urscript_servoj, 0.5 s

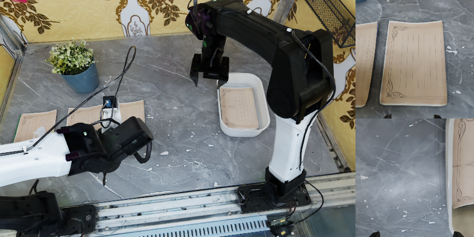R joints 23 112 100 -79 -1 39, 334 -159 146, -2 0 -100, -27 -96 1, 64. L joints -66 73 44 -42 -40 -59, 198 115 130, 70 3 -72, 1 -100 -3, 36. Camera -115 -13 702, 51 -6 -86, -12 -99 0
servoj([0.3979, 1.9589, 1.7425, -1.3865, -0.0088, 0.6763]) # right
rq_move(82) # right
servoj([-1.1574, 1.2694, 0.7599, -0.7248, -0.7010, -1.0345]) # left
rq_move(157) # left

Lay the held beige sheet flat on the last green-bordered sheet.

rq_move(79) # right
servoj([-1.1584, 1.2616, 0.7669, -0.7327, -0.7039, -1.0351]) # left
rq_move(156) # left
